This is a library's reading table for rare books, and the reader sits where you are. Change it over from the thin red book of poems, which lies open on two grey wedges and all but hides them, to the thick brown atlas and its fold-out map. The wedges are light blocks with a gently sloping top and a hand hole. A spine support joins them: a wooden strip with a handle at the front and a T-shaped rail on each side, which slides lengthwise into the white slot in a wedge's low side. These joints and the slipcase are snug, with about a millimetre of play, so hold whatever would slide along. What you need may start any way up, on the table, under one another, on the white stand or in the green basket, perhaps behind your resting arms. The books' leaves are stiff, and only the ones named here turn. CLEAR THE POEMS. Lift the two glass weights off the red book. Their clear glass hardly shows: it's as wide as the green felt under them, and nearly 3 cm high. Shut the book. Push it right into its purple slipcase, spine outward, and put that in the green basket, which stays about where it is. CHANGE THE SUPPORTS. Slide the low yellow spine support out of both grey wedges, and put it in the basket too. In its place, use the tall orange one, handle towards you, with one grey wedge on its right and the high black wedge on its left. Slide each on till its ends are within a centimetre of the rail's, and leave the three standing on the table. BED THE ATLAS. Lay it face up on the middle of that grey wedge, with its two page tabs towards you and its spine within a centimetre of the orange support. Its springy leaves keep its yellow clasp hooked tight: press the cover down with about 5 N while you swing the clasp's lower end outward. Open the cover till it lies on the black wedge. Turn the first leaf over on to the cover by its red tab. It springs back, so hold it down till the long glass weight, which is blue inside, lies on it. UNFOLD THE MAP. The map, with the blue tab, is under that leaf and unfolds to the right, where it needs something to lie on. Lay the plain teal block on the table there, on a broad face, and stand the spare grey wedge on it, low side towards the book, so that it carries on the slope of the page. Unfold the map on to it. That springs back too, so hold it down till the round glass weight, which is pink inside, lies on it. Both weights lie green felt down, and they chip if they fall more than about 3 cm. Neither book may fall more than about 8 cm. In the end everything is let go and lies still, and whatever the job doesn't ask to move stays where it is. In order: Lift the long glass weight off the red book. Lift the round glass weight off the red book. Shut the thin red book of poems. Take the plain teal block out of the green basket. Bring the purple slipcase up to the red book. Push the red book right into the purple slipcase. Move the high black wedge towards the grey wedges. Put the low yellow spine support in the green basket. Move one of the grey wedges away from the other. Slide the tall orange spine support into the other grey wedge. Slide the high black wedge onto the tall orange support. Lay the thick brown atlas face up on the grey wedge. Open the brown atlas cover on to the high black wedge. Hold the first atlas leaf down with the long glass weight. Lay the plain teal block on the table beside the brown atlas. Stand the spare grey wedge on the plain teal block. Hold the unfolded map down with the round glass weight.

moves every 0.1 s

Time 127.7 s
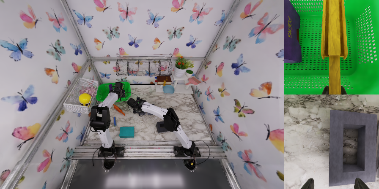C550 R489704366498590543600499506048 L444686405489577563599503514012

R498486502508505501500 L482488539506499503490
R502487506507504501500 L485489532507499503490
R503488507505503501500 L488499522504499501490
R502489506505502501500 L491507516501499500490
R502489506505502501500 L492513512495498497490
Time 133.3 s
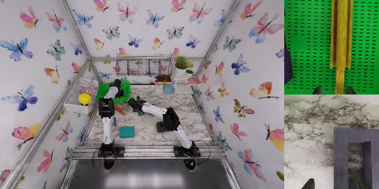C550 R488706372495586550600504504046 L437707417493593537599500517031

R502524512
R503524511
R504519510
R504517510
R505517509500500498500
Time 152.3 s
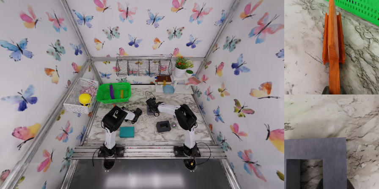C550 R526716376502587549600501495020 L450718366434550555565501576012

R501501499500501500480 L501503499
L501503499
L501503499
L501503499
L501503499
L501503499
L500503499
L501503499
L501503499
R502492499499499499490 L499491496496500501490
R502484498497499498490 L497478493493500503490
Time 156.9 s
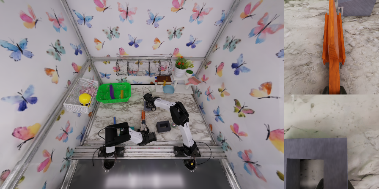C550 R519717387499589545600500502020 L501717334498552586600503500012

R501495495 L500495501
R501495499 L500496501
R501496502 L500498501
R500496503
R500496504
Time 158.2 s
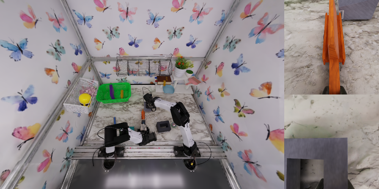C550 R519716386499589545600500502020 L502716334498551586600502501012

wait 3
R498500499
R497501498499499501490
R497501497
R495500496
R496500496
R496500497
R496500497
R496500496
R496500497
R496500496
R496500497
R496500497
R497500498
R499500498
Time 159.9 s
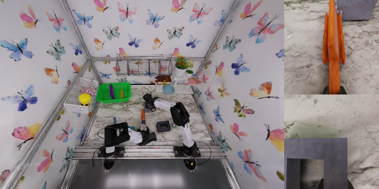C550 R518715386498589545600501502020 L502716334498551586600502501012

hold
hold
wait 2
R501501499499500501490
R501502499
R502503499
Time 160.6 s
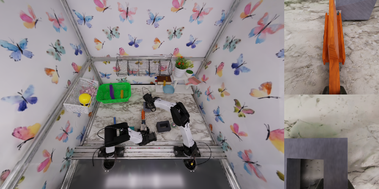C550 R517715385497590544600502503020 L502716334498551586600502501012

R503504499
R504506497
R503507496
R501505495
R500504493499500498490
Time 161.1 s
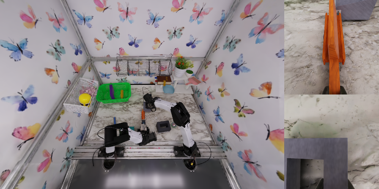C550 R517715385496589545600503502020 L502716334498551586600502501012

R500502493
R501502492498499498490
R502500493
R502499495499498499490
R504501495
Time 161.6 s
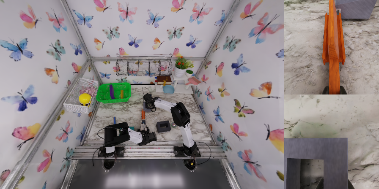C550 R517714385496589545600503502020 L502716334498551586600503501012

R506504495499499500490
R506509495
R506512496
R504513495497499498490
R502514493497499497490
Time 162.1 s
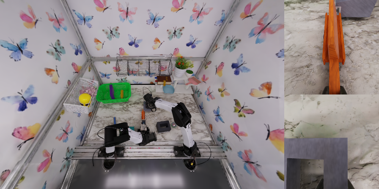C550 R517713385495588547600504502020 L502716334498551586600503500012

R500513493496499497490
R498512492496499497490
R499511491496499497490
R500510490496498497490
R501510491497498497490
R501509491498498498490
R502510490498498498490
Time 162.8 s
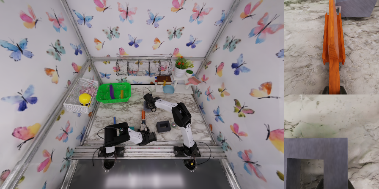C550 R518713385496588547600505501020 L502716334499551586600502500012

R502512489497498498490
R502512487497498497490
R501512484497498497490
R501512484497498497490
R500511482496497497490
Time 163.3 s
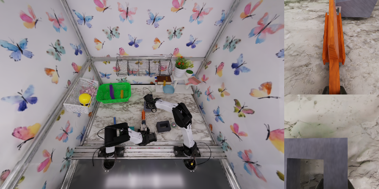C550 R518713384496588548600505500020 L502716334499551586600502500012

R499510480495497497490
R499510480495496497490
R499510482495496497490
R498510483494496497490
R498511483494495497490
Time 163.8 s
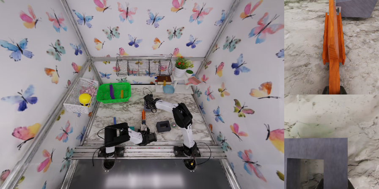C550 R519712384497587550600504499020 L502716334499551586600502500012

R498511483494495497490
R498511483494495497490
R498511483494496497490
R498511483494496497490
R498511483494496498490
R498511483494496498490
R498511484493495498490
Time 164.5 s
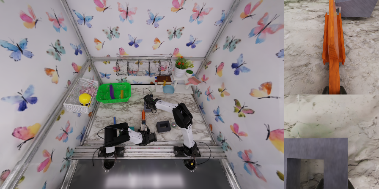C550 R519712384497586550600504498020 L502716334499551586600502499012

R498511484493495498490
R498511484493495497490
R497510489493495498490
R497509495493495498490
R497509497494495498490
R498510499495495499490
R499516498494496498490
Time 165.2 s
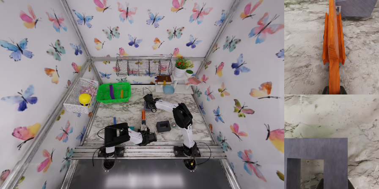C550 R518711384497586550600504500020 L502716334499550587600502500012

R499519497493497498490
R497518498493497497490
R495517498492497497490
R496515497493497498490
R497514496494497499490
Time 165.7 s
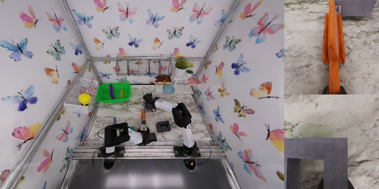C550 R518711384498588548600502500020 L502716334499550587600503500012

R499512498496498500490
R500510499496497501490
R502511500497497501490
R505513500497498501490
R505515500497498501490
R504514501
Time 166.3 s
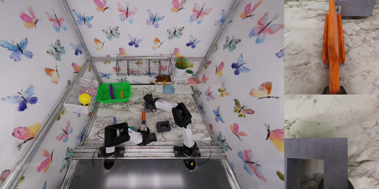C550 R518713384497588547600503501020 L502717333500552586600502499012

R501512500497499500490 L498498501
R499513498497499498490 L498497501
R496511497496499498490 L499497501
R493509497496499498490 L499497501
R495508495496499498490 L499498501
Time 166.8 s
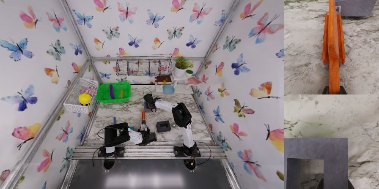C550 R518712384497588547600503501020 L502716334499551586600502500012

R498510493496499498490
R500512493497499499490
R501511494497499499490
R501513493497499499490
R501512493497499499490
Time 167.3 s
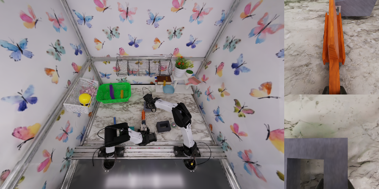C550 R518713384497588548600503501020 L502716334499551586600503500012

R501512490497499499490
R501511488497499499490
R501509485497498499490 L500498501
R500507483496498498490 L500498501
R500508483495497498490 L500498501
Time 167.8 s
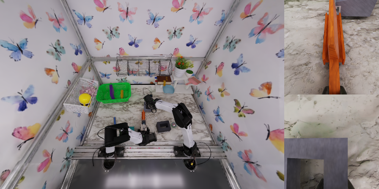C550 R518713384497587549600504500020 L502717334499552586600503499012

R500508484494497497490 L499498501
R499508484494497498490 L499498501
R499509484494496497490 L499498501
R499509484494496497490 L499498501
R499509484494497498490 L499498501
R499509484494496498490 L499498501
R499509484494496498490 L499498501
R499509484494496498490 L499498501
R499508488493496497490 L499498501
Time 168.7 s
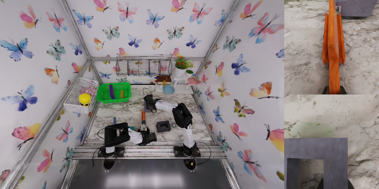C550 R519713384497586550600504499020 L502717334499552586600502499012

R499507492493496497490 L499498501
R499507496493496497490 L499498501
R499508500493496497490
R499512502493496497490
R500516505493496497490 L500502498
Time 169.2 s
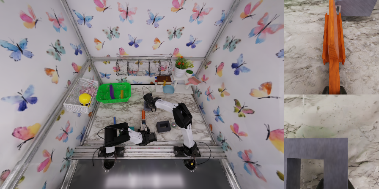C550 R518710385497587549600503501020 L502715334499549587600502501012

R501518508493497498490 L500503498
R501517512494498499490 L500503498
R502516515496499499490 L500503498
R503515517 L501502498
R504514516 L501502498
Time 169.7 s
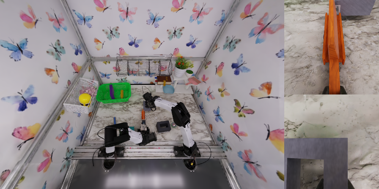C550 R517712385496590544600502504020 L502716334498550587600502501012

R505514516 L500501498
R506515516
R506514513502503500490
R506513511502503500490
R506512509502503499490
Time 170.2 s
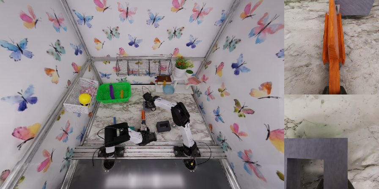C550 R517713385496590543600503505020 L502716334499551586600502500012

R506510506502503499490
R506508507502503499490
R506508507502503499490 L500498500
R505506507502503500490 L500497501
R505506507502503500490 L500497501
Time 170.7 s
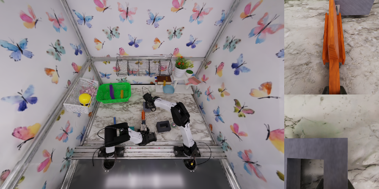C550 R517714385495590543600503505020 L502717334499552585600503500012

R505505508502503499490 L500497501
R505504508502502499490 L501497501
R505504508 L501497501
R505504508 L500497502
R505504507 L500497502
R505504507 L501498501
